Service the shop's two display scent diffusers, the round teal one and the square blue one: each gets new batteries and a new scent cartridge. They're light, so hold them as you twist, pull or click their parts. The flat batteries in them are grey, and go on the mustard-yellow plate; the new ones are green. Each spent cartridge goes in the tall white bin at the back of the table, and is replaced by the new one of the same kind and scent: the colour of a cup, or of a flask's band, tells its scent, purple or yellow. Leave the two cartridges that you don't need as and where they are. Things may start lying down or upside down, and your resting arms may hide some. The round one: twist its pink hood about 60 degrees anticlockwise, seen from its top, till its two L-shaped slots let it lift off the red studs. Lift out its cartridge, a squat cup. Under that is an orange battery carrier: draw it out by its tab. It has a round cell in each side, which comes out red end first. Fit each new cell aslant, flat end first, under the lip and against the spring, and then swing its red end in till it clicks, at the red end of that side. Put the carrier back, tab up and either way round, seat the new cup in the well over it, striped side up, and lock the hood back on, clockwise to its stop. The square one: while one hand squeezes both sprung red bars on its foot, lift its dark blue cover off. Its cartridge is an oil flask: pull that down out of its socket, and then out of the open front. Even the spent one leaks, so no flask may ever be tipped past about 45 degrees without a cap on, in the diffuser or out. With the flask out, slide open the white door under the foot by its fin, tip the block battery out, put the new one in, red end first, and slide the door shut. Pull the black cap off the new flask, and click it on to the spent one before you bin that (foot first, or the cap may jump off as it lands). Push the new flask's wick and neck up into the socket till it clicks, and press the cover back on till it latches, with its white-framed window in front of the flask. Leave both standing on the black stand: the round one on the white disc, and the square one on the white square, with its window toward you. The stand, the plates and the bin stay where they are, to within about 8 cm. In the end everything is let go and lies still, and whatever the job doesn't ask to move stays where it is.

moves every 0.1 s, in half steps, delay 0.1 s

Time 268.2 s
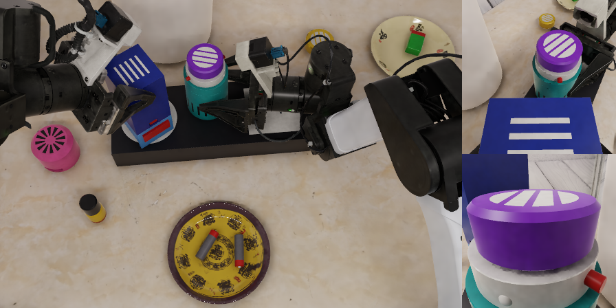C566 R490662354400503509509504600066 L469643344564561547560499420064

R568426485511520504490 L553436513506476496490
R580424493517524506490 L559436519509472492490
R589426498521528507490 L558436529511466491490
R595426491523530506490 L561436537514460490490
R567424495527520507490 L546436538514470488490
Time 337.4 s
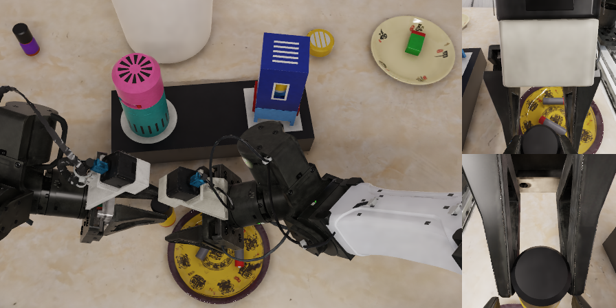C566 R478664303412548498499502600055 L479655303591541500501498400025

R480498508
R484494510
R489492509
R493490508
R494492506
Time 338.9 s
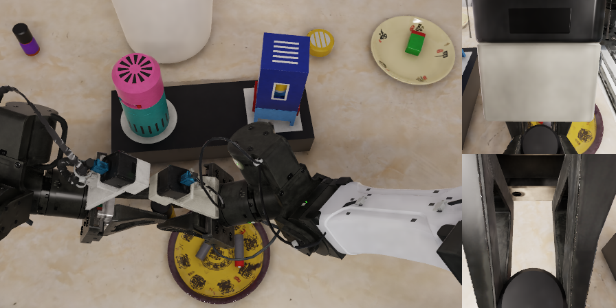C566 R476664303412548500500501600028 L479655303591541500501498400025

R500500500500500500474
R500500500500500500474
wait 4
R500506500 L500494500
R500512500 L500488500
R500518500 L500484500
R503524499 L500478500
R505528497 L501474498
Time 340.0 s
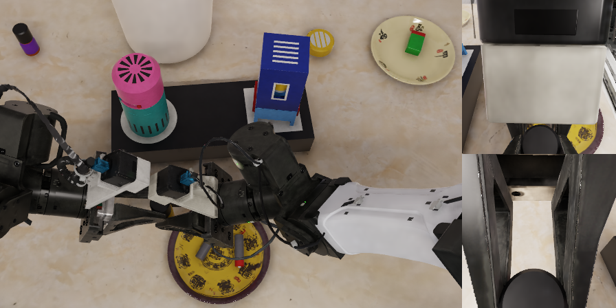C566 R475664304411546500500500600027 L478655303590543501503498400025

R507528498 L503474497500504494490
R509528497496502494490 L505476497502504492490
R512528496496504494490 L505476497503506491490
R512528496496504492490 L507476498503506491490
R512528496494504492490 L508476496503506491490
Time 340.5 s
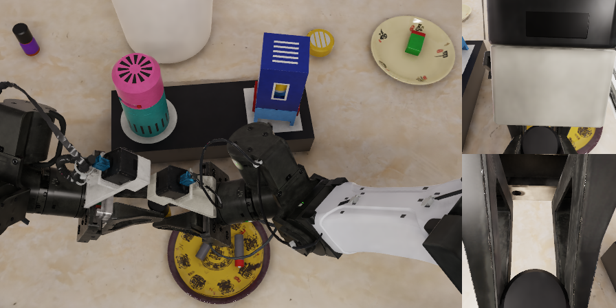C566 R474664304410544499499499600027 L478654303589545502504497400025

R514530496494504492490 L506478496503506491490
R514530496494504492490 L508478496503506491490
R514530496494504492490 L508480496501506490490
R513530494493504489490 L505482497501506490490
R512530496493502489490 L505482497503504491490
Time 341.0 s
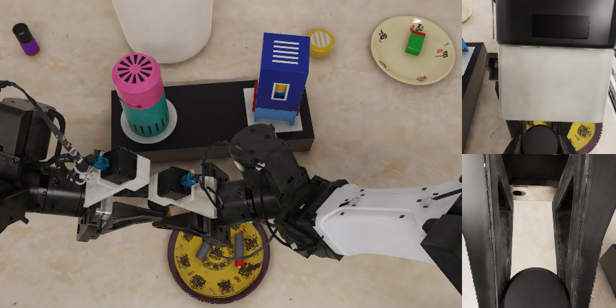C566 R475665304410544500500499600027 L478652303590543501502497400025

R503504497
R496486499 L495518503498496506490
R496486499 L495518503498496506490
R496486499 L495516503498496506490
R496486499 L495516503498496506490
R496486501 L497516503498496506490
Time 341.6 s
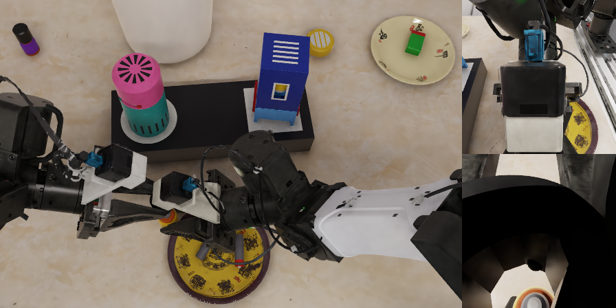C566 R476670303413549500502503600027 L479650303592539499499499400025

R495484503 L497514503498496506490
R495484503503498505490 L497512503498496506490
R493482502504498506490 L497512503499496504490
R493482502504498506490 L497510503
R493482502504498506490 L497510503
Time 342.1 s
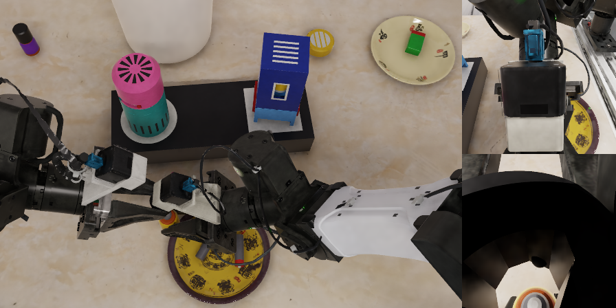C566 R477670303413550499501503600027 L479650303592539499500499400025

R494484504504500506490 L497510501496498505490
R494486504503500505490 L496510499494498504490
R495490503 L499508497495498503490
R495492503 L499506497
R497494503 L499506496
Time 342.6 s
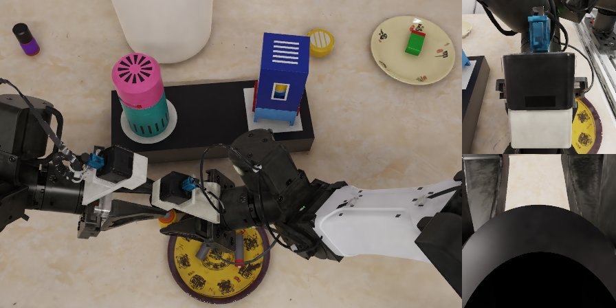C566 R476669303413548499501502600027 L479651303592540501501500400025

R497494503 L499504497
R497496501 L499504497
L499504497
hold
hold
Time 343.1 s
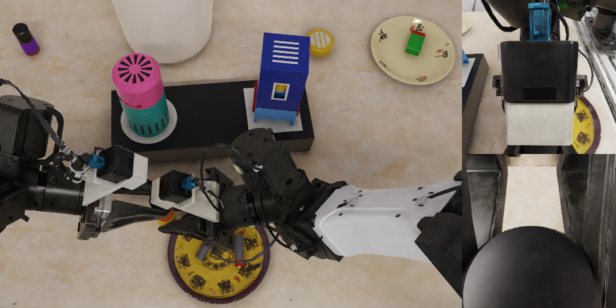C566 R476668303412547500501501600027 L479651303592540501501499400025

hold
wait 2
R530504504 L474506502500498500490
R560506509500504500490 L446514505499496502490
R560510503 L448514506
R572520511501506498490 L457532509502494501490
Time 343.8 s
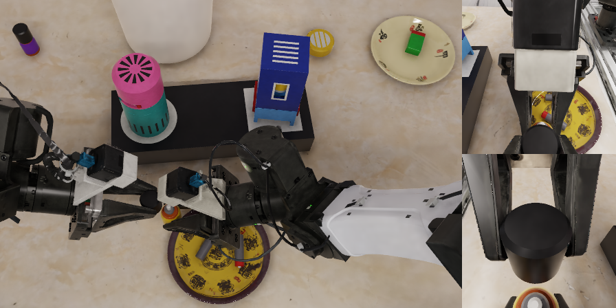C566 R479667305411546501502502600027 L474653304591542504505497400025

R570524512500506500490 L472544516504492499490
R583530517500508500490 L471558524507486498490
R566524511 L477542526509486497490
R562520510502504501490 L475540536513484498490
R566518509502504501490 L474542546515482499490
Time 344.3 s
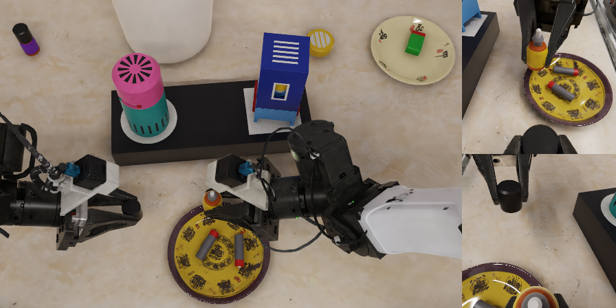C566 R492669310411545508510502599027 L467665305589544509514492401025

R580524512500506500490 L466558552512476502490
R565524507 L474544542512482502490
R564526504500504500490 L483530539516488503490
R571528502498504499490 L489524534518492502490
R584532507497506501490 L491532528515492501490
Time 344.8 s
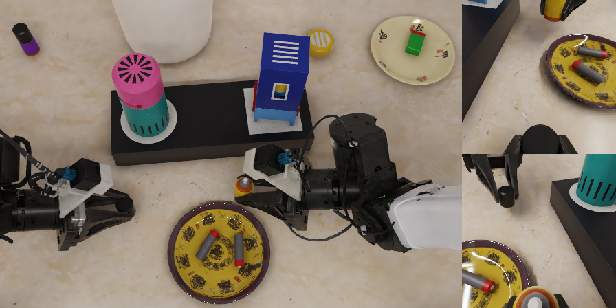C566 R503669315411543515516500599027 L463675309588545518523493403025

R589532512497508501490 L491534520510494501490
R581534503496506501490 L493526521510496501490
R571538494492504499490 L495516522513496500490
R556542485488500498490 L496512520513498500490
R537554476486498498490 L497506516510498501490
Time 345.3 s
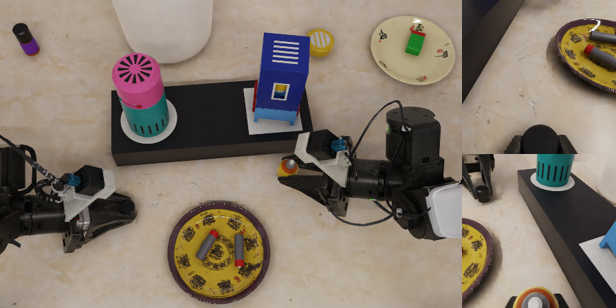C566 R521670324412540527527495596027 L462682311587544520525494403025

R522562471485496499490 L495500515508498501490
R514562471485496499490 L494500511506498502490
R513554475489496501490 L494500511506498502490
R510544476492496499490 L495500509
R507542477492498499490 L495500509
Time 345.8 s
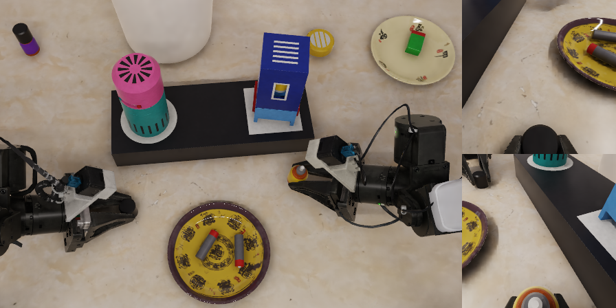C566 R524676323413541526527498596027 L462683312587544521525496403025

R506542477492498499490 L497500509
R506544477491498501490 L498500506
R504542474489498501490 L499500504
R504534474489498501490
R506528475490498499490
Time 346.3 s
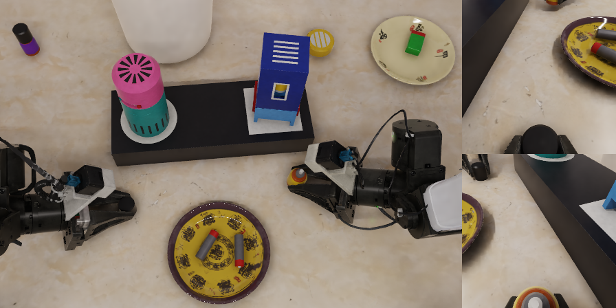C566 R525680324412541526527497596027 L462683313587544523526498404025

R506526475490498499490
R507526473487498500490
R507526473487498500490
R505526472487498500490
R504524476490498499490
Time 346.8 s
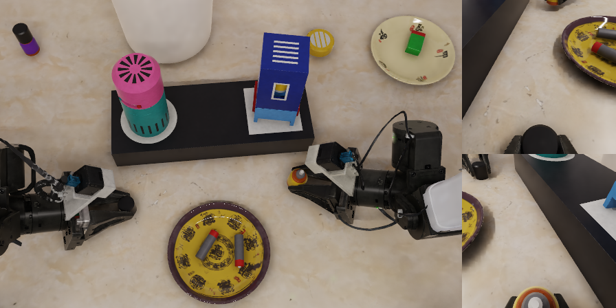C566 R525680324412541526527496596027 L462683313587544523526498404025

R502516482492498499490
R501508492
R502504494
R501504496
hold
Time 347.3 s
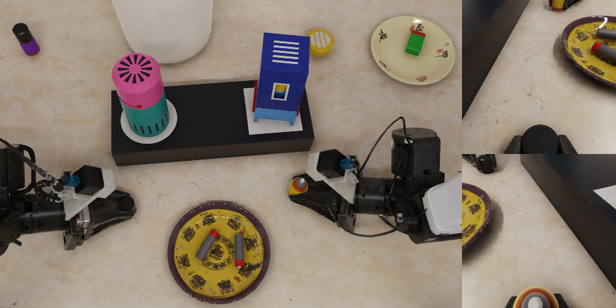C566 R525683321412542523526500597027 L462683313587544523526498404025

hold
hold
R500500500498500499522 L499500502500500500522
R500500500498500499522 L499500502500500500522
R500500500500500500520 L500500500500500500519
hold
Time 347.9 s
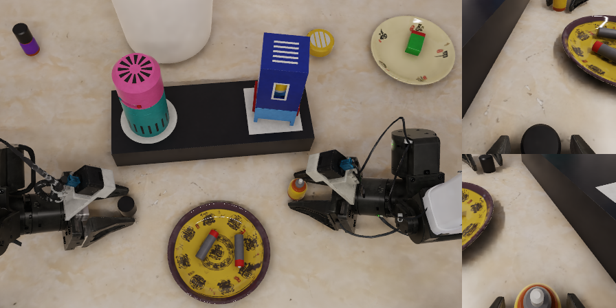C566 R525683320412542523526502597047 L461683313587544523526498404045

R499498504
R499498504
hold
R517490499 L484490497
R532484494 L469484492
R539480490 L462478488
R527480490 L478476484
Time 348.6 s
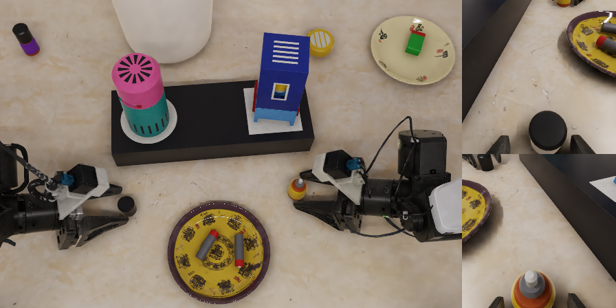C566 R529683320413542524527501596049 L458683314585546525529499404045

R518482485 L489478477499508496500
R516486484 L491480476498508493500
R518482489 L487478481498506493500
R516480495 L489476484500504494500
R514480496 L493476483500504494500
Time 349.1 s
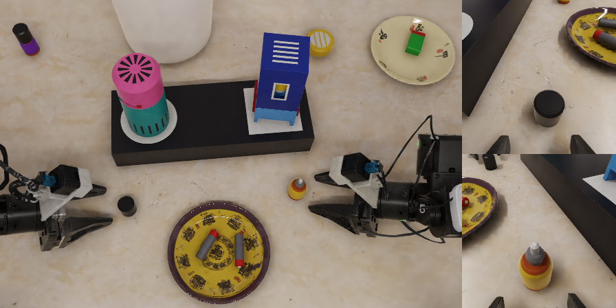C566 R533681318413542524527502596049 L453681312585547525528499404045

R514480496 L493476483501504492500
R514480496 L492476485501504492500
R511482497 L496476488501504492500
R504484499 L502478488501504492500
R500486500 L506480489501504492500
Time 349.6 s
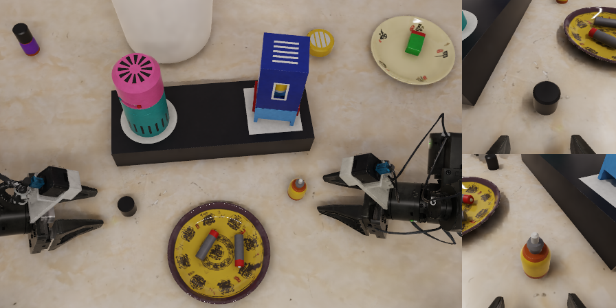C566 R536680317413542524527501596049 L450680311585547524528499404045

R499486502 L507482492501504492500
R501484504 L506480496502504492500
R501484504 L505480497502502492500
R500486506 L505484497502502494500
R499494502 L503490497
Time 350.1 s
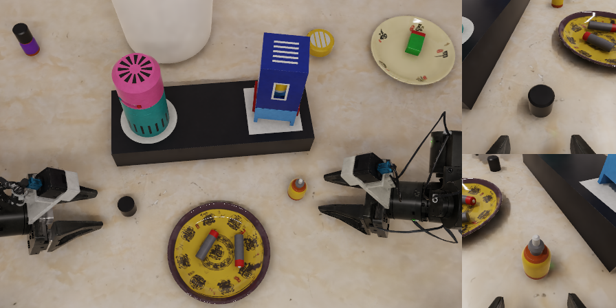C566 R536679318412542523526500597049 L450678310586545523526499404045

L503496497
hold
hold
hold
R499468497496518499508
R499438496495534496508
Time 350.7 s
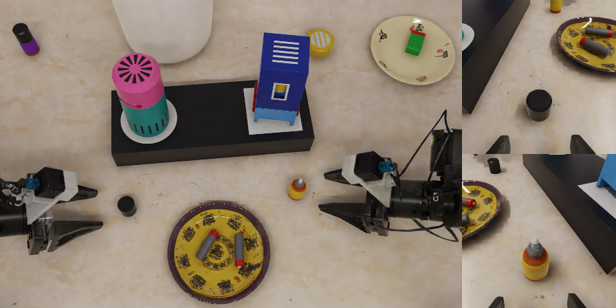C566 R536678318412541524526501596050 L451677310587544523526498403045

R499414491493548496513
R500412500489554494509
R501422504482560496513
R505432504476564496508
R507448504470568496511
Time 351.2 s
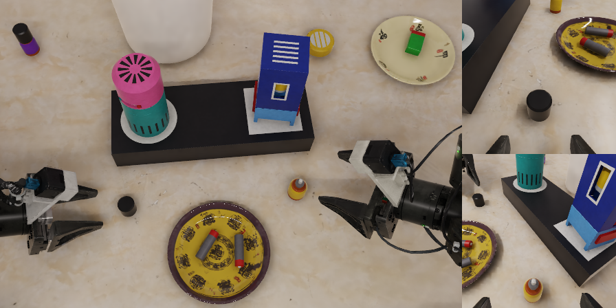C566 R535656316421540546548494588070 L451677310587544523526498403045

R512458508468572496508
R511462525470574496500
R513456538477578494500
R511458550483580494500
R511458556487580494500
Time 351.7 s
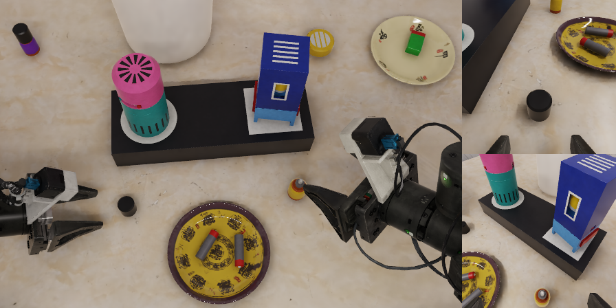C566 R530644315438548562572503570080 L451677310587544523526498403045

R509464568491582495500
R507464574496582494500
R501466580499582496508
R496466583503580497508
R495462580507576498507
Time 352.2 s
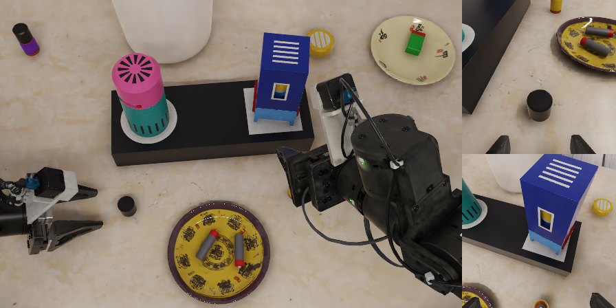C566 R525641324467560573592503539086 L451677310587544523526499403045

R495464572509568499500
R500468559509560499500
R508476540510544501500
R506480532511538499500
R506482527509532499500
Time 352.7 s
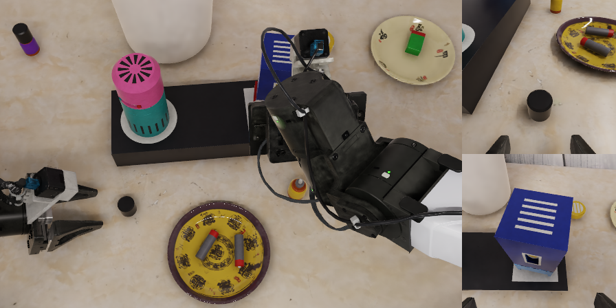C566 R521638335490562578599501512090 L451677310587544523526499403045

R497480528509530499500
R496480526509528499500
R496482524509526497500
R497484522509524497500
R497486522509524497500
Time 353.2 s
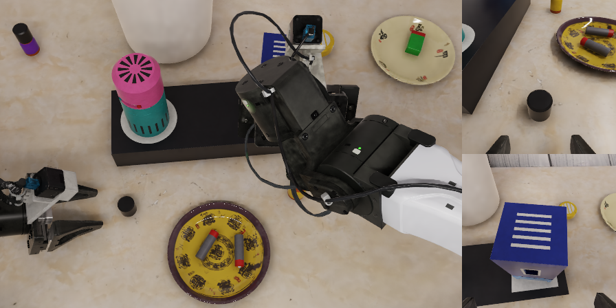C566 R520637338501563578600500499090 L451677310587544523526499403045

R500486519509522497500
R501486515509518497500
R504486512511514497500
R503486509511510497500
R503486509511510497500
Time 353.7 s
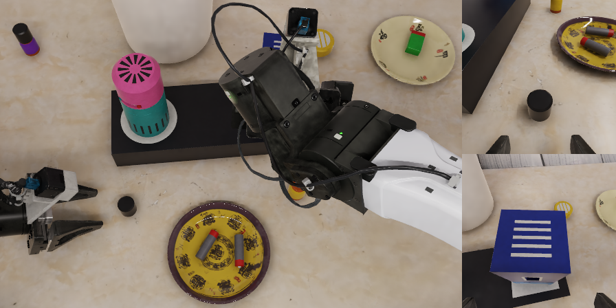C566 R519637340506563577600500493090 L451677310587544523526499403045

R501486509511510497500
R503486509511510497500
R501488511509508497500
R501488509509506499500
R502490507506504500500
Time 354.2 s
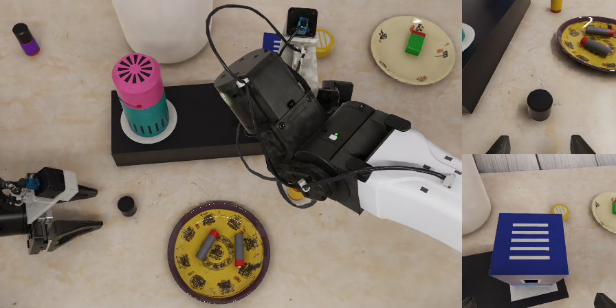C566 R519636341509561579599499490090 L451677310587544523526499403045

R499492504
R499496504
hold
hold
hold
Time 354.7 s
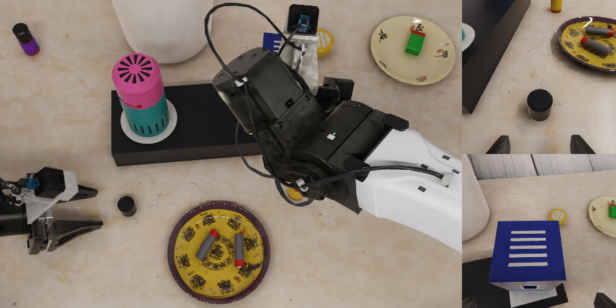C566 R520635341510559580599499488090 L451677310587544523526499403045

hold
hold
R496510518
R494520536500502500500
R495528547
R500530546
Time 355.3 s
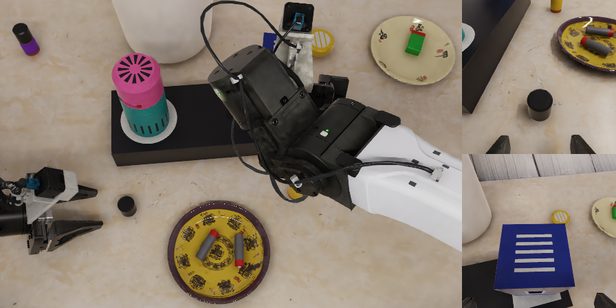C566 R518637344510559580599499488090 L451677310587544523526499403045

R503522541
R499510527
R498508525
R499510521
R501512523
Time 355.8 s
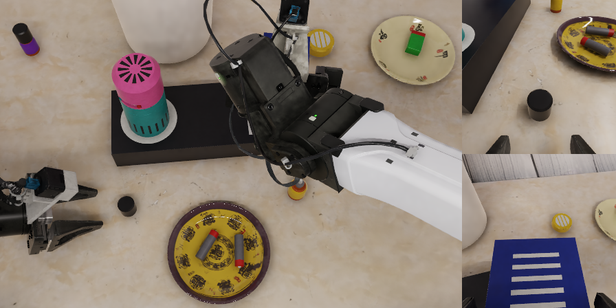C566 R519640350511558580599499487090 L451677310587544523526499403045

R503514522
R502514520
R502514520
R501512517
R500510513
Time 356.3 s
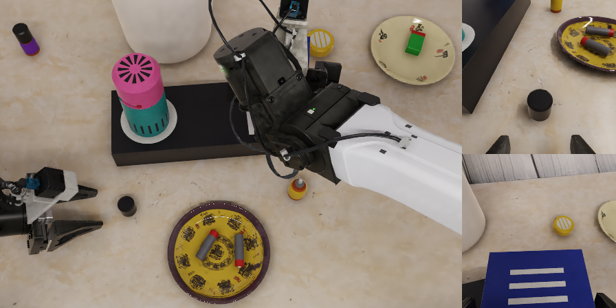C566 R519642353511558581599499487090 L451677310587544523526499403045

R501506509
R502504507
R502504507
R501504504
R499504502
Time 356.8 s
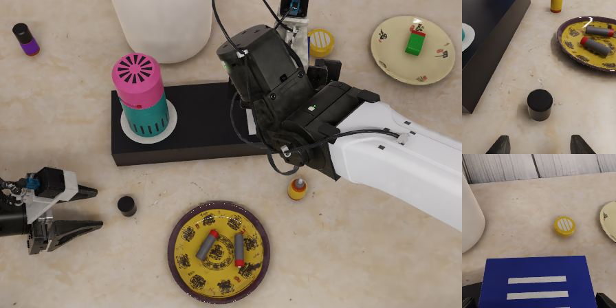C566 R519643354511558580599500487090 L451677310587544523526499403045

hold
hold
hold
hold
R502500501500500500460
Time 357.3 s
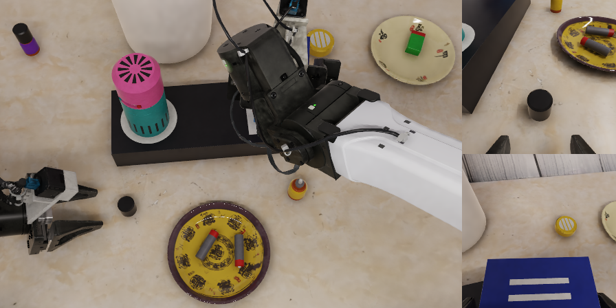C566 R519643354510559580599500488090 L451677310587544523526499403045

R502500501500500500460
R500500500500500500460
R498500499500500500460
R500500500500500500460
R500500500500500500460
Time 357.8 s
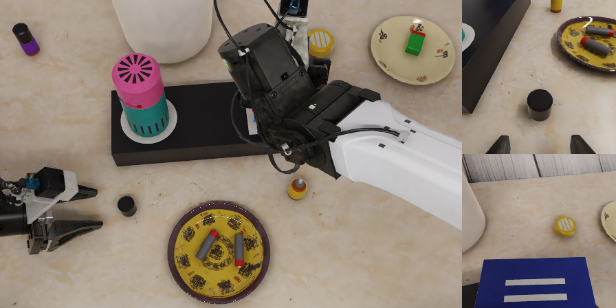C566 R519643354510559580599499488064 L451677310587544523526499403045

hold
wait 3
R500470500 L533472494501506490513
R501442498 L569444489502512480513
R497436489500490500490 L587428486504514474519
R495436482504482501490 L587420493504514470513
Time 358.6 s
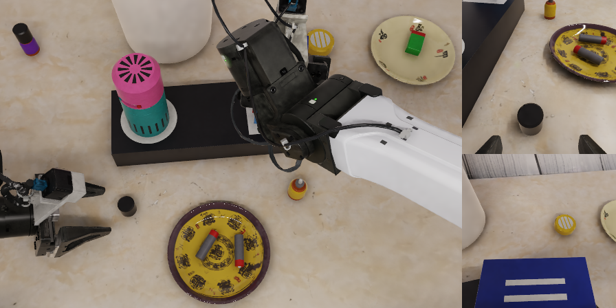C566 R519642354510561578599498489064 L456674308589542520522499403061

R494436475508474502490 L576424500502510469507
R494432468511470506490 L573424503502510469513
R494432467515468507490 L573422501502510469513
R492438468514466509490 L573418501506510470507
R488442471516464509490 L573414501508512469511
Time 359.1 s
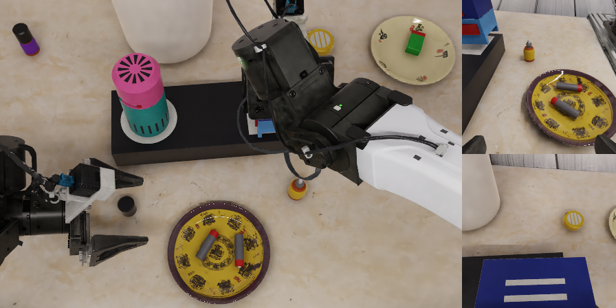C566 R518639348498565576600495507064 L472664305595528512514495401082

R485440474515464511490 L573414503510510470510
R482436477517464512490 L573418503509510472505
R480432477518462514490 L573422503507508473500
R478432476518462514490 L572420505509506472500
R479434474518462514490 L573416509511506472500
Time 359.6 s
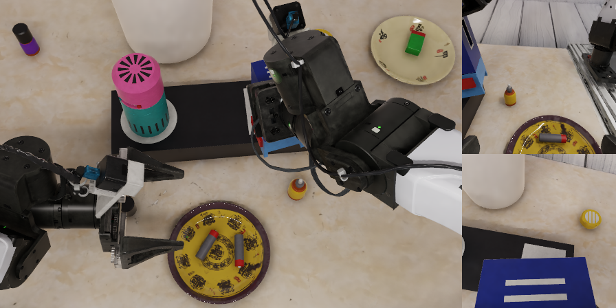C566 R517638341483567572596496527064 L484653302599514503504494400092

R475432468518456514490 L551430517512500477500
R473432462518450514490 L527448519510496482500
R473432455518444516490 L510470520508494490500
R472432451516442516490 L507482517506494494500
R471436446515440513490 L506486515506496494500
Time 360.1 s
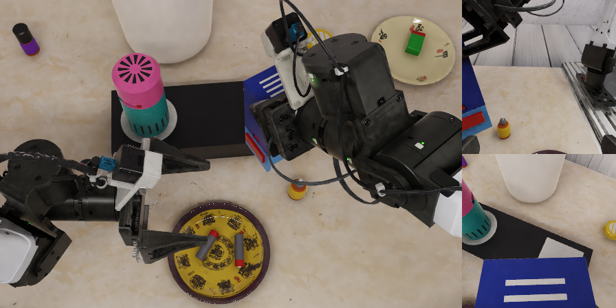C566 R514634333461566564585499553064 L493644301600504499499495400092

R469440441513438513490 L506486515508496494500
R470444438513436513490 L506488513508496496500
R471444436513436513490 L504490508505498497500
R471438436514436515490 L503496503
R469434435514434515490
